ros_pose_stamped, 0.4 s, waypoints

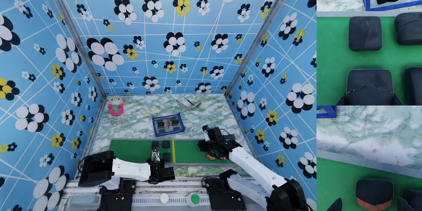R 224 -231 79, 45 11 -89, 17 -98 -3, 66. L 139 84 55, 69 -2 -73, -2 -100 1, 52. Camera -112 64 893, 63 0 -77, -1 -100 -1
right_pose: {position: {x: 0.2241, y: -0.2314, z: 0.0794}, orientation: {x: -0.968, y: -0.080, z: -0.234, w: 0.036}}
right_gripper: {position: 0.0663}
left_pose: {position: {x: 0.1388, y: 0.0838, z: 0.0554}, orientation: {x: 0.929, y: -0.009, z: 0.371, w: 0.006}}
left_gripper: {position: 0.0523}

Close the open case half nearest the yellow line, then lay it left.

right_pose: {position: {x: 0.2303, y: -0.2373, z: 0.0823}, orientation: {x: -0.965, y: -0.072, z: -0.252, w: 0.014}}
right_gripper: {position: 0.0658}
left_pose: {position: {x: 0.1396, y: 0.0859, z: 0.0562}, orientation: {x: 0.926, y: -0.009, z: 0.377, w: -0.001}}
left_gripper: {position: 0.0381}
